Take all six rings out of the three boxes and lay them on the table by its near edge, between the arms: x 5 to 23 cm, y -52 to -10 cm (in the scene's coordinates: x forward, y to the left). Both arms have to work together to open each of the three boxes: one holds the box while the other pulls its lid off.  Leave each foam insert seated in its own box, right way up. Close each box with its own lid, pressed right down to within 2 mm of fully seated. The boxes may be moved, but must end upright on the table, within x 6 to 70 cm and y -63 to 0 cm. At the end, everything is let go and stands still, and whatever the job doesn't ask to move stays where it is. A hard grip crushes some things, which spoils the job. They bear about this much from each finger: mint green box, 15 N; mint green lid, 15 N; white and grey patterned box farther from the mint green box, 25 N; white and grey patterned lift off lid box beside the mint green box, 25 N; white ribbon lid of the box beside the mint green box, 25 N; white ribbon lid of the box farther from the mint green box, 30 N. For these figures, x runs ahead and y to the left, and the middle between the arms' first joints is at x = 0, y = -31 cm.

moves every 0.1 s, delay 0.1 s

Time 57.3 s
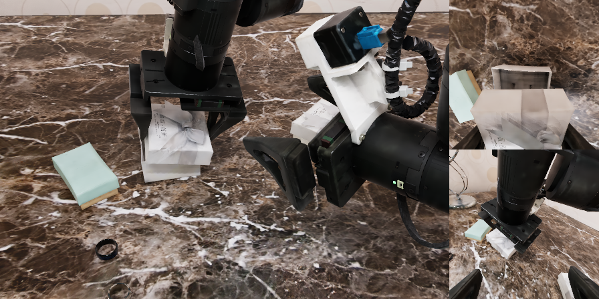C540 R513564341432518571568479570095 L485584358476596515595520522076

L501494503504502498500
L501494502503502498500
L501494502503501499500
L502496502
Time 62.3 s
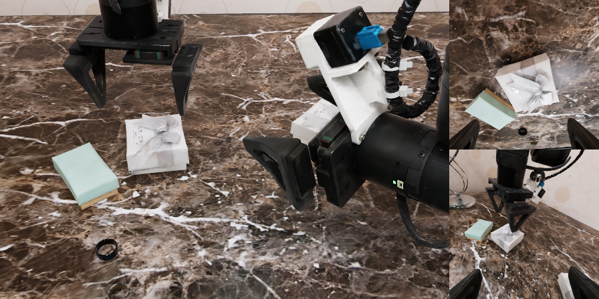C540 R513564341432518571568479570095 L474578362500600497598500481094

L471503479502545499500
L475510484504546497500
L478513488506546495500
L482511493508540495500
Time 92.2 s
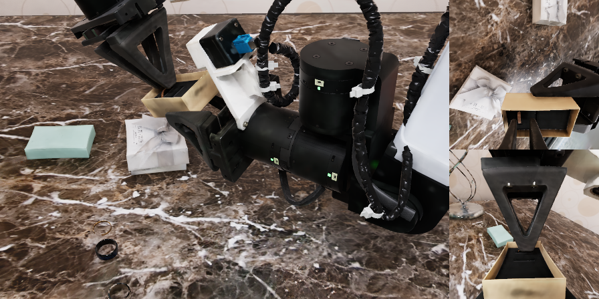C540 R488571356422511561558479579046 L484568359548587488566455440014

L500508499
L499507498
L498507497
L498507497
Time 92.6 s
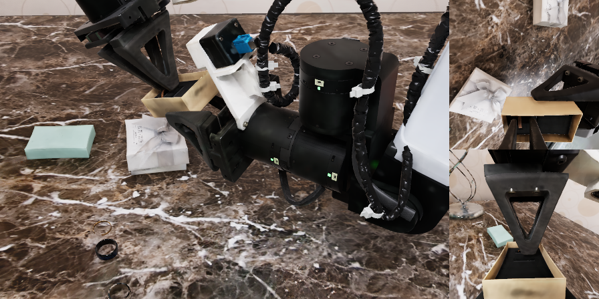C540 R488571356422511561558479579046 L484568359548587489566455440014

L498507497
L499505498
L499502499
hold
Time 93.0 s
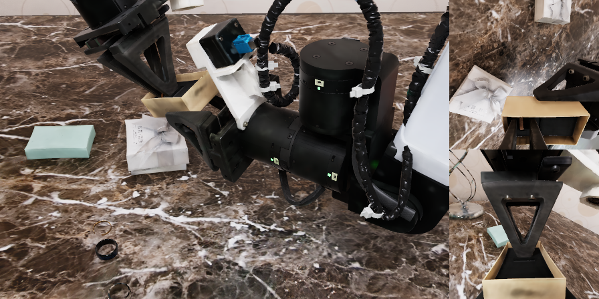C540 R488571356422511561558479579046 L484570359548587488567455441014

hold
hold
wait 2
L500499500500501500495
L500499500500501500495
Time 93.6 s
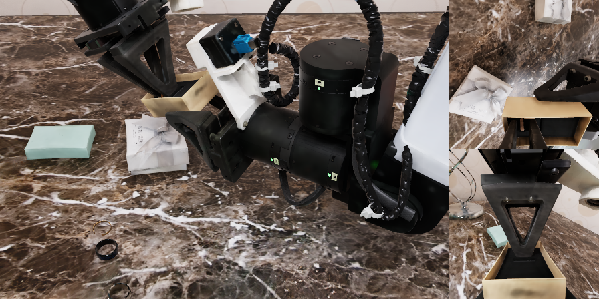C540 R488571356422511561558479579046 L484570359548587488567455441013

L500499500500501500493
L500499500500501500494
L500499500500501500495
hold
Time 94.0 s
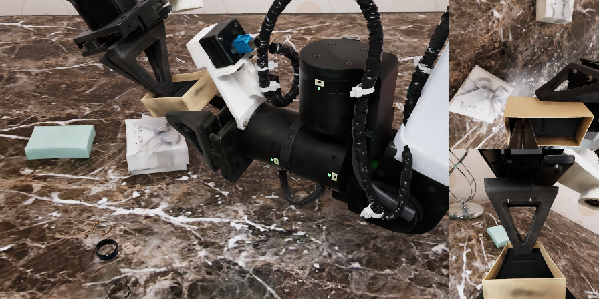C540 R488571356422511561558479579046 L484570359547587488567455441002

hold
L501498501
L501498501500500499504
L501498501
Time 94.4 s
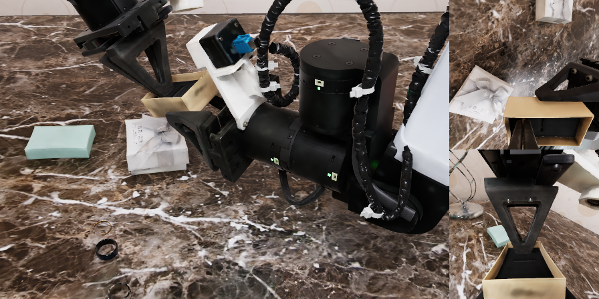C540 R488571356422511561558479579046 L484570359547587488566456440002

L501498501
L502498501
L496489502
L490479503
L488474499
L486475493
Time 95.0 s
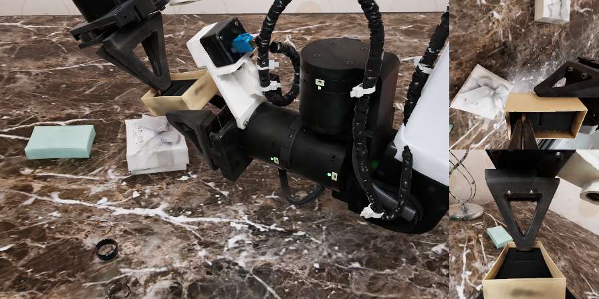C540 R488571356422510561559479578046 L483567360547587488566455440002

L485486473
L483492457
L477507439
L475520433500500498500
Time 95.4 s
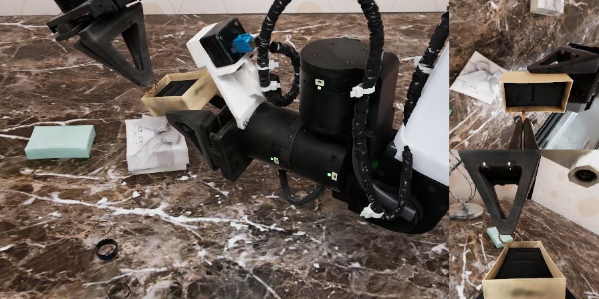C540 R488571356422511561558479578046 L477564349547587486566454441002

L471535436499500496500
L471543444499500494500
L471549455499500492500
L470552464500501491500
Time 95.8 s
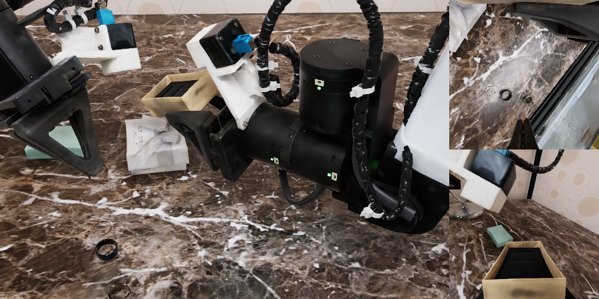C540 R488571356422511561558479578046 L467575328549585481566450444002

L480546479502502492500
L489540489504503493500
L498528499506503495500
L500523502505502496500
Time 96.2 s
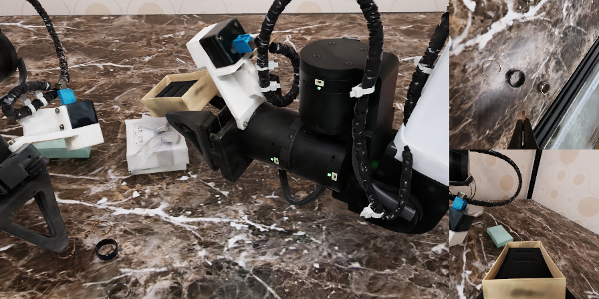C540 R488571356422511561558479578046 L460591320554581479563444445002

L501514503505501497500
L500508501503501498500
L500505499
L499504497
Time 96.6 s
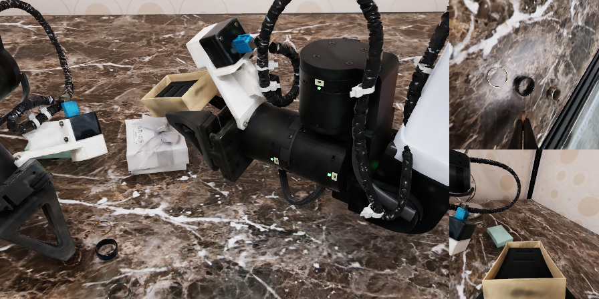C540 R488571356422511561558479578046 L460594322555581481561446442002

L499503496
L499503495
L499503495
L499502496
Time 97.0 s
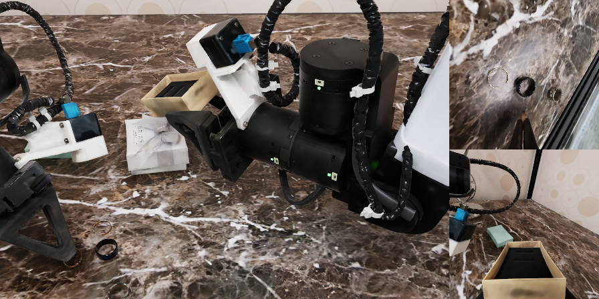C540 R488571356422511561558479578046 L460594321555581481560445442002

hold
hold
hold
L500490500501500500540
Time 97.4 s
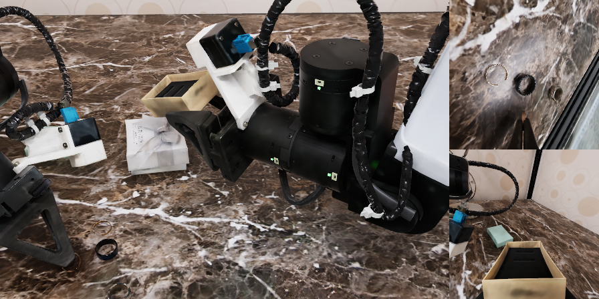C540 R488571356422511561558479578046 L460595321556581481560445443002

L500481500500500500540
L500471500500500500540
L500465501499500500540
L508471508498500500540
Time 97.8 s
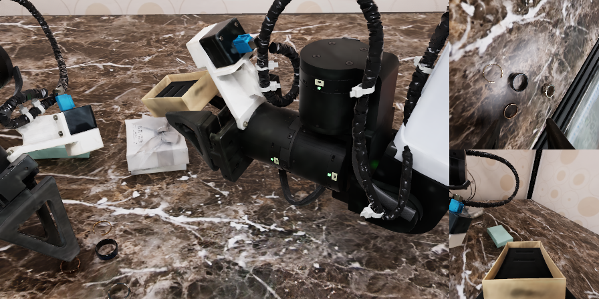C540 R488571356422511561558479578046 L460590321556581483560446441059

L515480513497500501526
L526479528496499501510
L534474541496499501500
L536464554499497503500
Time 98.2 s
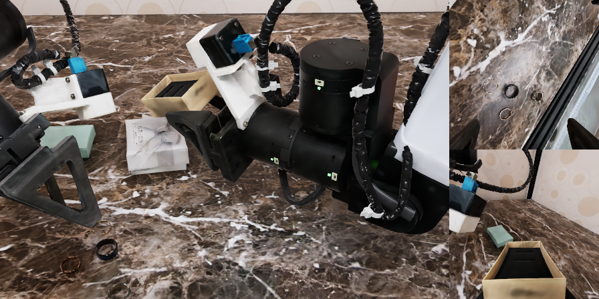C540 R488571356422511561558479578046 L466581329556581482559446441094

L534458556501497504500
L530456551502496507500
L525457548501496510500
L520469537500496510500
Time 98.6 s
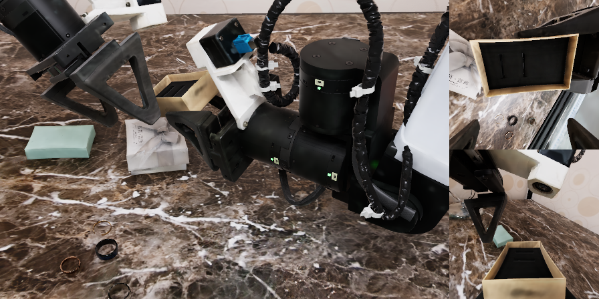C540 R488571356422511561558479578046 L479565349556582488560450437094

L515480528498496510500
L509500512496497509500
L508512504496498508500
L505514500497498507500
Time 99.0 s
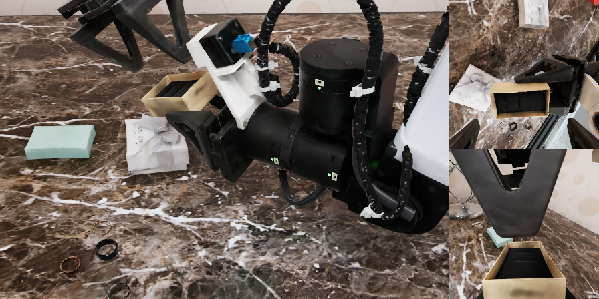C540 R488571356422511561558479578046 L483560356553584488563452438094

L502510502499498506500
L500508503500498505500
L500507504500498504500
L500507504500499504500
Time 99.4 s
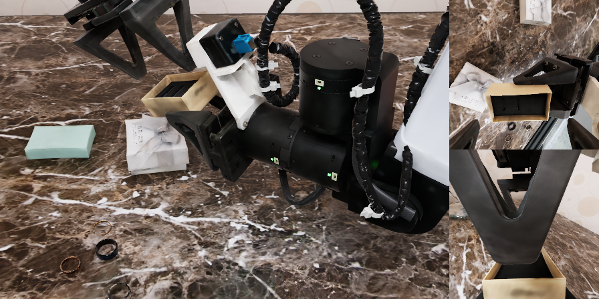C540 R488571356422511561558479578046 L484561355551585487564453440094

L500507504500499503500
L501506503
L501503503
L501501502
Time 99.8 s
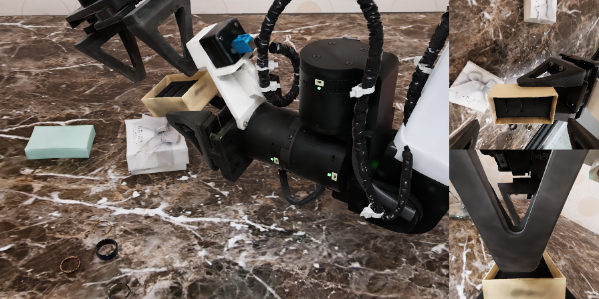C540 R488571356422511561558479578046 L484563356549586487566454440094

hold
hold
hold
L505505500500500500495
L509512499500500500495
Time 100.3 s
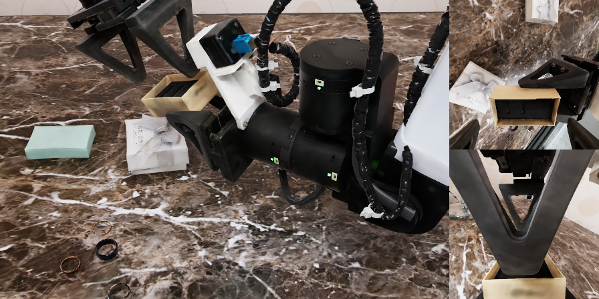C540 R488571356422511561558479578046 L484563356548587488566455440092

L510515498500500500495
L508518497
L504513498
L501508500
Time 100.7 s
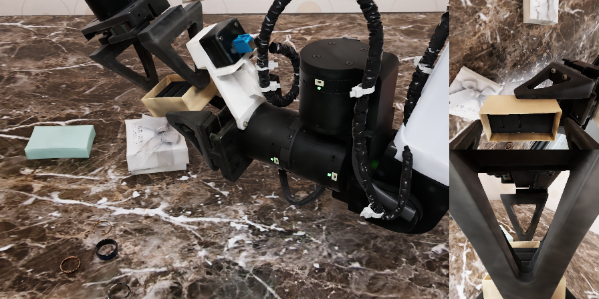C540 R488571356422511561558479578046 L488567356548587487566455440088

L500504500
L499504499
L498504498
L498504497
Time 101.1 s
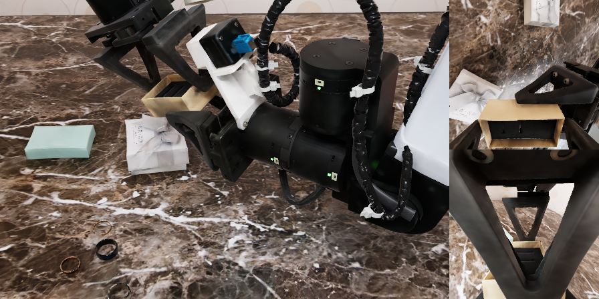C540 R488571356422511561558479578046 L488567356549587488566455440088

L498504497
L499502498
hold
hold
